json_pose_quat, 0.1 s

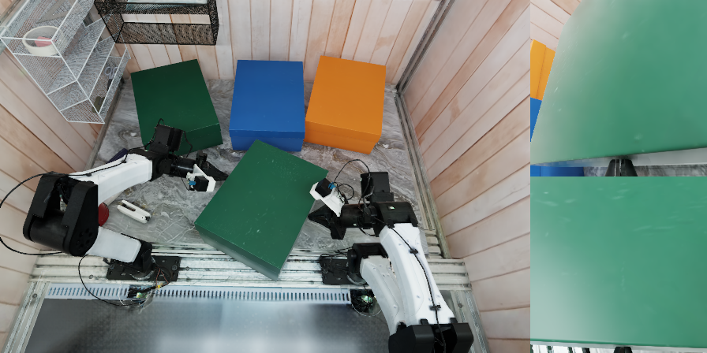R 117 -168 125, 19 79 -59, 88 -40 -26, 0. L 236 82 127, -1 -92 -40, -67 30 -68, 0. Camera -174 -43 860, 49 1 -87, 2 -100 0
{"right": {"position": [0.117, -0.168, 0.125], "rotation": [0.335, -0.779, -0.432, -0.308], "gripper": 0.000}, "left": {"position": [0.236, 0.082, 0.127], "rotation": [0.200, 0.298, -0.782, 0.511], "gripper": 0.000}}

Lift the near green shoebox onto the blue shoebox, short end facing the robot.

{"right": {"position": [0.121, -0.162, 0.135], "rotation": [0.333, -0.770, -0.435, -0.328]}, "left": {"position": [0.219, 0.081, 0.126], "rotation": [0.218, 0.298, -0.779, 0.506]}}
